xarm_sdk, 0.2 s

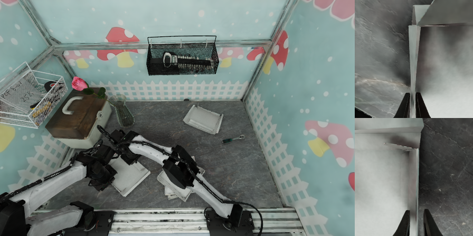R 279 156 30, 13 16 -98, 79 -62 0, 18. L 154 252 27, -2 0 -100, 80 -61 -2, 6. Camera -53 -79 796, 62 0 -78, 0 -100 0
right.set_servo_cartesian([278.9, 156.2, 29.6, 179.8, -11.7, 51.9])
right.set_gripper_position(160)
left.set_servo_cartesian([154.5, 252.3, 26.7, -179.1, 0.4, 52.8])
left.set_gripper_position(54)

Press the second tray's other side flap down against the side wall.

right.set_servo_cartesian([276.1, 155.4, 24.0, 180.0, -11.0, 52.4])
right.set_gripper_position(89)
left.set_servo_cartesian([154.2, 252.2, 26.5, -179.0, 0.4, 52.8])
left.set_gripper_position(13)
